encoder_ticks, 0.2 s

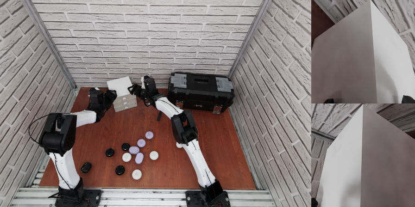R joints 29 149 128 -2 -23 49, 591 95 137, 55 75 -36, 23 -55 -80, 65. L joints -7 114 66 25 2 -57, 553 225 130, 90 -16 -40, 24 -57 79, 65. Camera -116 -48 884, 63 -1 -78, 1 -100 1
2373,3745,3508,2028,1781,2607,65,1966,3341,2794,2333,2073,1397,65

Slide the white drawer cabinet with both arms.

2382,3754,3519,2019,1791,2609,54,1956,3352,2800,2349,2061,1389,57
